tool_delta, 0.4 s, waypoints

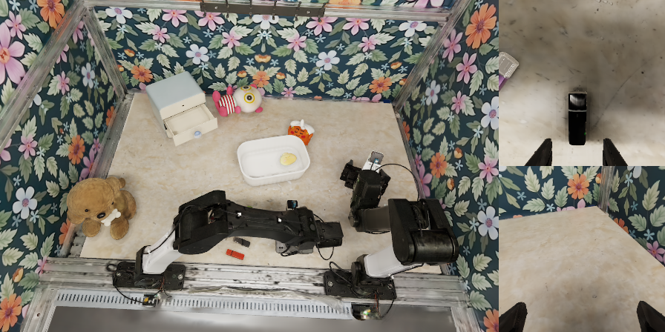R 404 846 537, 36 31 88, 93 -1 -37, 92. L 143 904 300, -1 97 25, 100 1 0, 43. Camera 944, 2 84 54, 100 -2 0

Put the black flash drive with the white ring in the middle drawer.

R500500500 L498500525500500502499
